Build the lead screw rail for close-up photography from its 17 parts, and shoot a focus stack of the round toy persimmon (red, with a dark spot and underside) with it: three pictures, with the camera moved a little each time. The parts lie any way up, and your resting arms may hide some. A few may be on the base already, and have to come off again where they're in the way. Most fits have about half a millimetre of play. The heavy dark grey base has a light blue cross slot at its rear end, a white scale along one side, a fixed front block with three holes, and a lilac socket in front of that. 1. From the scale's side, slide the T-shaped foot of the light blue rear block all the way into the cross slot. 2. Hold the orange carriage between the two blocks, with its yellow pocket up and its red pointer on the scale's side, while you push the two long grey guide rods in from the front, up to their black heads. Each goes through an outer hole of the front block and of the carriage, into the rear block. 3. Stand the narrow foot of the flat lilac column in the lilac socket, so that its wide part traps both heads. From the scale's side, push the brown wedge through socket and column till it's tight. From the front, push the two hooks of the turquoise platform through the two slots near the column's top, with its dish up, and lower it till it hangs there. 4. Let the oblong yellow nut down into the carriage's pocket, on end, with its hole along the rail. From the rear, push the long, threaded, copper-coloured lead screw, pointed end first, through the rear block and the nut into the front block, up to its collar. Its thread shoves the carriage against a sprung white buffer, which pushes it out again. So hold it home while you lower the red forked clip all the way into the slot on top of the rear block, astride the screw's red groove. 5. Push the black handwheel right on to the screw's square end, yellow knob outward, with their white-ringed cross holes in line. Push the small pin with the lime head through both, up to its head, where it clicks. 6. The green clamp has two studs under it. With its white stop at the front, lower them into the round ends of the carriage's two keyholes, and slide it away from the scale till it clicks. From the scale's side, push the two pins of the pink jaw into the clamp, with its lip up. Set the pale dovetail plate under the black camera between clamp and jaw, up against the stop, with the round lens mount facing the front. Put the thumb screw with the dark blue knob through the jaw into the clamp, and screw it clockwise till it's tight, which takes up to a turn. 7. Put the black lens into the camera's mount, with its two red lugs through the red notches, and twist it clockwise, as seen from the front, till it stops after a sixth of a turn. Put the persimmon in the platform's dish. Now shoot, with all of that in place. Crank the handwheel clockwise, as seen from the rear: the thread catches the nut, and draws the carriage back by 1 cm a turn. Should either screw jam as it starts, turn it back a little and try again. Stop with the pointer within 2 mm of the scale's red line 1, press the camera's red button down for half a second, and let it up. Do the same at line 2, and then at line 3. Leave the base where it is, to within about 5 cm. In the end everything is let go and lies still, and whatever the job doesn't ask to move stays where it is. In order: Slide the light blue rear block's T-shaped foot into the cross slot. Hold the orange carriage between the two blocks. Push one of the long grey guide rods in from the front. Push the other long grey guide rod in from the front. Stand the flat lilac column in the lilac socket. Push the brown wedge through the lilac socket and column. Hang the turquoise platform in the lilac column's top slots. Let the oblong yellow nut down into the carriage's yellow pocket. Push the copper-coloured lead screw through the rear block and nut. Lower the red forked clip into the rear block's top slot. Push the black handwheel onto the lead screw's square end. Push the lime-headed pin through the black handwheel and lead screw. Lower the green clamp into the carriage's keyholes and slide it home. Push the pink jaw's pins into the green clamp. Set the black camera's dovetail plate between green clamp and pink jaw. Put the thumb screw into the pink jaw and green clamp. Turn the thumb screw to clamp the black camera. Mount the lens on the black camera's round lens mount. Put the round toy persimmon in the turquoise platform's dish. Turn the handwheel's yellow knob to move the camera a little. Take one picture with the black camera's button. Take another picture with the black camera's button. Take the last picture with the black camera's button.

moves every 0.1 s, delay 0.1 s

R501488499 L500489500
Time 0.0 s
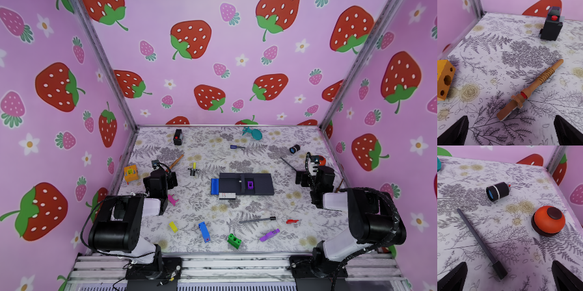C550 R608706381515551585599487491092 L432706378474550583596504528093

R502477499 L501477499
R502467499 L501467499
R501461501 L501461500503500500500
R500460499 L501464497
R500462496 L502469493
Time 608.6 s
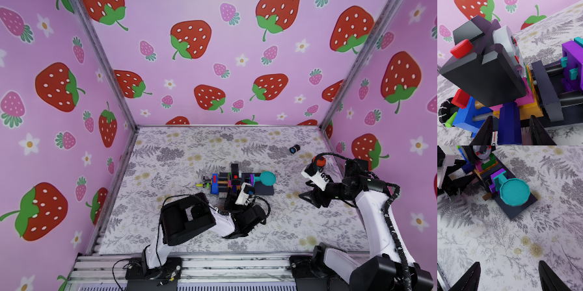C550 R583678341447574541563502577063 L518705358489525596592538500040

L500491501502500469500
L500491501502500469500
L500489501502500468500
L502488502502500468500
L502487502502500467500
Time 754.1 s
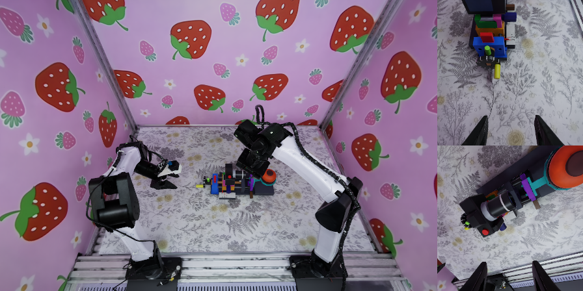C550 R527666354484598515583521449049 L457688356570571500498502400050

hold
hold
hold
hold
hold
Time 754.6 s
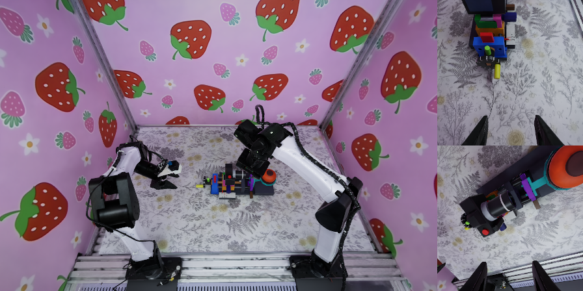C550 R527666354484598515583521449049 L457688356570571500498502400050

done
